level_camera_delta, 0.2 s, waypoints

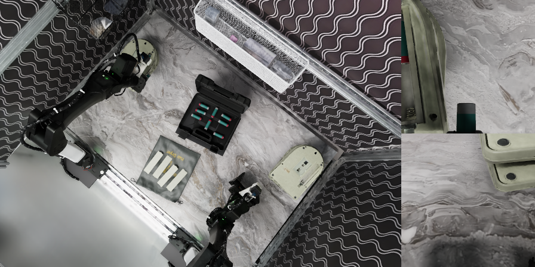R 217 1061 -82, 60 50 63, 67 10 -73, 93. L -243 985 369, 33 86 39, 79 -3 -61, 13. Camera 1096, 0 99 13, 100 0 0

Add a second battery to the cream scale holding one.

R500500500500500500500 L475491547506483499493
